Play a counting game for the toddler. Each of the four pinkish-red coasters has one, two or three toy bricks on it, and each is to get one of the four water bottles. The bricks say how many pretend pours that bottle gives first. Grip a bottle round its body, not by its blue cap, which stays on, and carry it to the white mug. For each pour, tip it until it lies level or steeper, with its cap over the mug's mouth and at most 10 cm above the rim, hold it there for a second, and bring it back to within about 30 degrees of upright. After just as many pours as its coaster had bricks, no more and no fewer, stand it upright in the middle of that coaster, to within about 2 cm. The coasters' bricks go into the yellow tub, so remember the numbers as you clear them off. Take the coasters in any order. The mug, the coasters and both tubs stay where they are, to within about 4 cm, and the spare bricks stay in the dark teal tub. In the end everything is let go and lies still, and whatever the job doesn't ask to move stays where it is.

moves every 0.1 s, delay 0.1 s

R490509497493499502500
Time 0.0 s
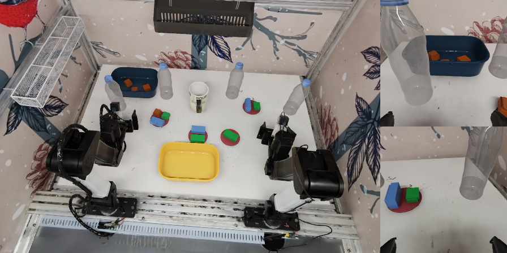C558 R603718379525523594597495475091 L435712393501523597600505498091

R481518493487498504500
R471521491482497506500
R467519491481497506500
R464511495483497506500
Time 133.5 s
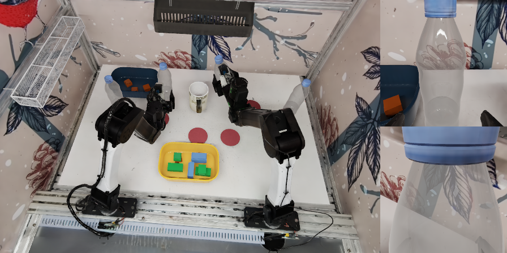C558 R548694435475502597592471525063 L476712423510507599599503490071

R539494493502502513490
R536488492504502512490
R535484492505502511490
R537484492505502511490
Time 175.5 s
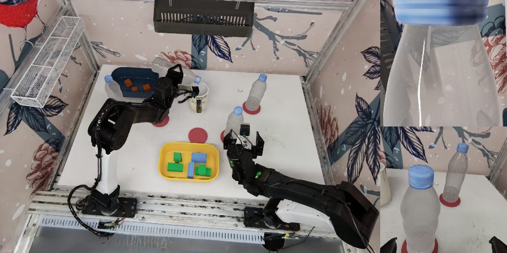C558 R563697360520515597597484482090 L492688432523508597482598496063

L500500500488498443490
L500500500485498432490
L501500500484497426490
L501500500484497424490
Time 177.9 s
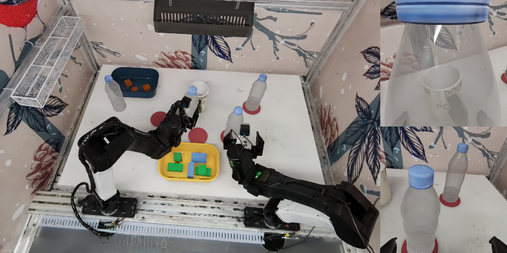C558 R563697360520515597597484482090 L509696390541509591590513458063

L516514481500503492490
L514522484499502493490
L514527485498502493490
L510520487498502495490
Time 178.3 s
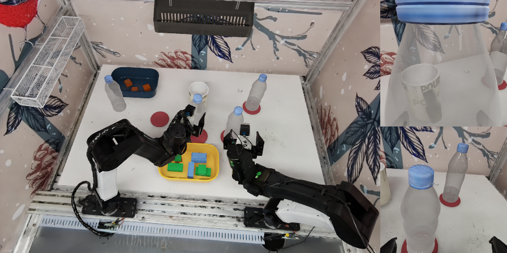C558 R563697360520515597597484482090 L515702383546507589589506454063

L505516492499501496490
L499513497500499497490
L497518499
L497520499
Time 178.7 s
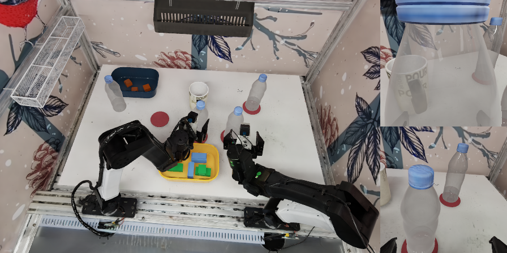C558 R563697360520515597597484482090 L518706381548506588588503452063

L497517498
L496514498499499501490
L496512499
L496513499
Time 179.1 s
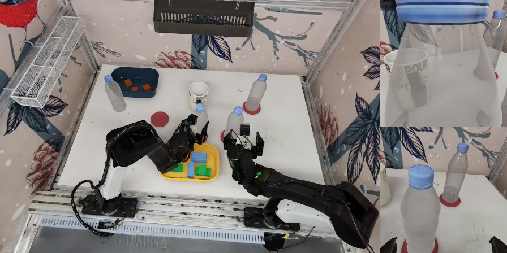C558 R563697360520515597597484482090 L518709381547505588588503453063

L496516499
L496515498
L496512498
L496508498
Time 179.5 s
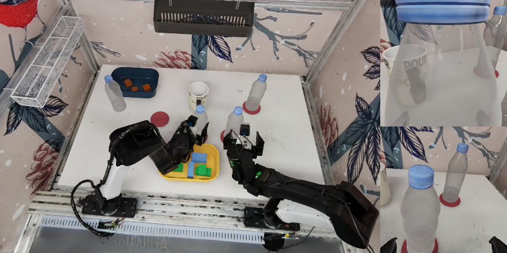C558 R563697360520515597597484482090 L518711381547506588588503453063

L496507499
L496508499
L497508499
L498506499
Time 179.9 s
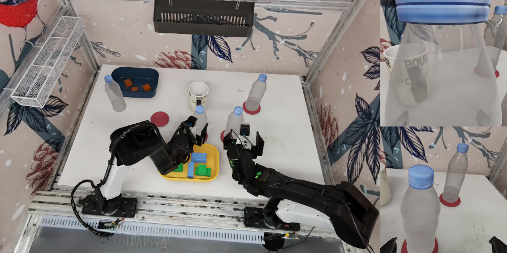C558 R563697360520515597597484482090 L517712381547506588588503453063

L499503500
L499503500
L499503500
L499503500
L499503500
L500503500
L500503499
L500503500
L499503500
L499503500
L500503500
L500503500
L499503500
L500503500
L500503500
L500503500
L500503500
L500503500
L500503500
L500503500499500501529
L500503500499500501529
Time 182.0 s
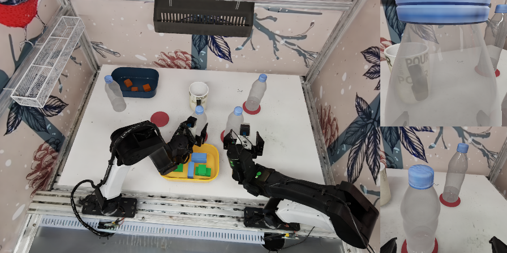C558 R563697360520515597597484482090 L517712381547506588588503453065

L500503500499500501526
hold
L501497499
L501496499
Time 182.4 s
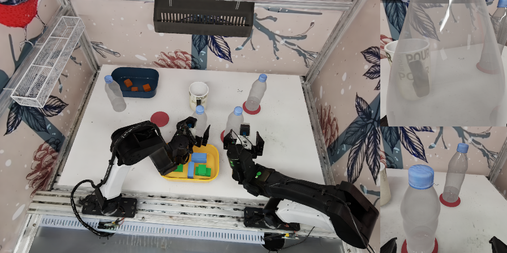C558 R563697360520515597597484482090 L517714381546508588589504454089

L495490491500499501500
L489484484499498503500
L485471470500501501500
L485456463502504497500
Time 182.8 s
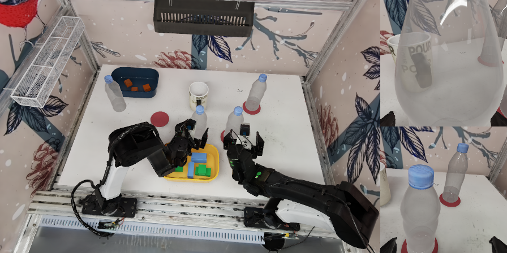C558 R563697360520515597597484482090 L513713376546512588588507453089

L476463468502507496500
L468476477500509498500
L471490487499508500500
L470495497499506501500
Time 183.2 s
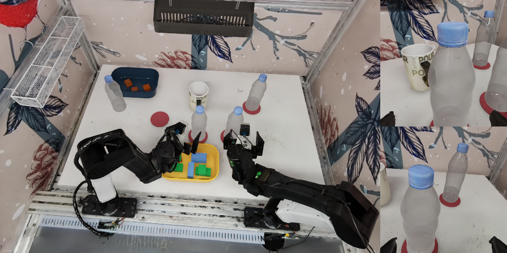C558 R563697360520515597597484482090 L503704367551511586586505449089

L471495503499505500500
L466496506499504500500
L465493509500503499500
L467492510500503499500
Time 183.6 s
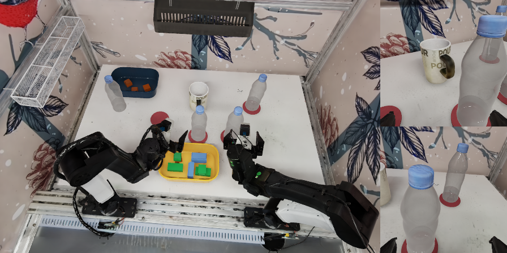C558 R563697360520515597597484482090 L490705371550513586586505450089

L468493510500503499500
L468493511501502498500
L468493511502502498500
L469493512503502499500
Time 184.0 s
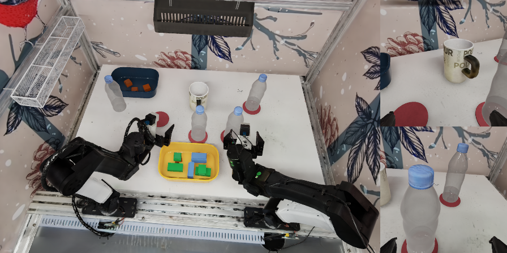C558 R563697360520515597597484482090 L476704377545514588589503454089

L469490512504501498500
L469487512506501498500
L469486512507501499500
L468486513508501499500
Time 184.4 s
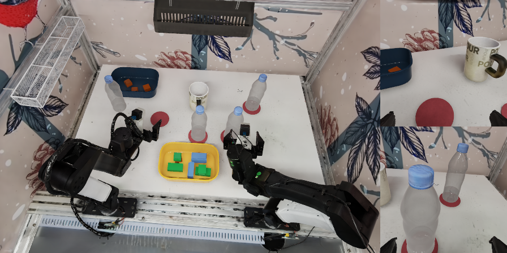C558 R563697360520515597597484482090 L462705382540515591592501460089

L468488513508501500500
L469487513508501500500
L469485513509501501500
L469482515510501501500
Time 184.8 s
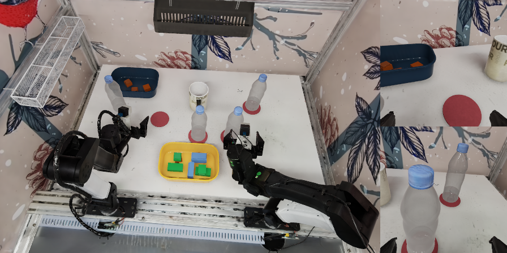C558 R563697360520515597597484482090 L448708386534516593594499466089

L468481518511501502500
L468482518511502502500
L467484518511502503500
L468486517511502503500
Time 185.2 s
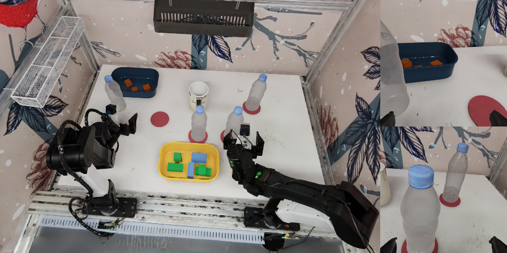C558 R563697360520515597597484482090 L435710392529516594596498471089

L468488517511503504500
L471489516510504504500
L474488514510504504500
L480487512510505505500
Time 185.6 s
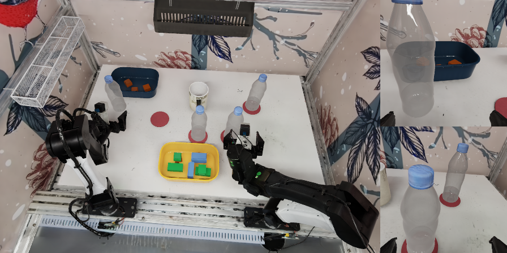C558 R563697360520515597597484482090 L423713397527514595596497473089

L490486508509505505500
L493486510508504505500
L494486511508504505500
L491488513507503505500
